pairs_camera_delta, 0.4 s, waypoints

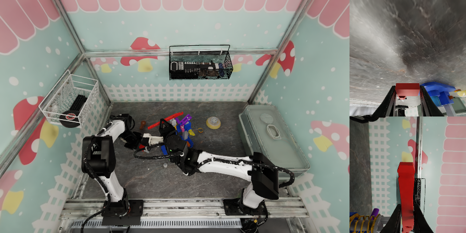R -56 28 706, -34 -73 59, -3 -62 -78, 17. L -209 185 914, 36 60 71, 41 -79 46, 32. Camera 883, 0 -63 -78

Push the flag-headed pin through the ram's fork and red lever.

R: position x=+0 y=+0 z=+0 rotation rx=+0.1 ry=-0.1 rz=+0.1 grip=-13 | L: position x=+37 y=-62 z=-18 rotation rx=+20.3 ry=+15.1 rz=-2.6 grip=-12
